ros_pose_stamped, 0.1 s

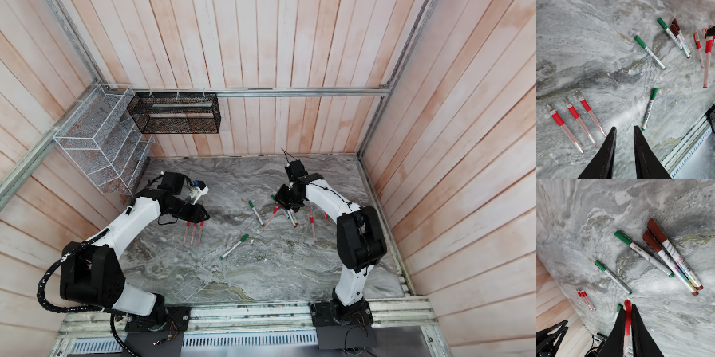R 374 -117 106, 23 41 -88, -45 -76 -47, 9. L 315 174 129, 21 -47 -86, -43 -83 35, 23. Camera -122 -56 889, 63 -2 -78, -3 -100 0
right_pose: {position: {x: 0.3743, y: -0.1170, z: 0.1063}, orientation: {x: -0.938, y: 0.252, z: -0.058, w: 0.233}}
right_gripper: {position: 0.0088}
left_pose: {position: {x: 0.3147, y: 0.1738, z: 0.1287}, orientation: {x: 0.944, y: -0.193, z: 0.156, w: 0.217}}
left_gripper: {position: 0.0235}

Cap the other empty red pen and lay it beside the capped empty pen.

right_pose: {position: {x: 0.3724, y: -0.1985, z: 0.0753}, orientation: {x: -0.992, y: 0.097, z: 0.010, w: 0.083}}
right_gripper: {position: 0.0000}
left_pose: {position: {x: 0.3265, y: 0.2602, z: 0.0643}, orientation: {x: 0.983, y: -0.049, z: 0.168, w: 0.058}}
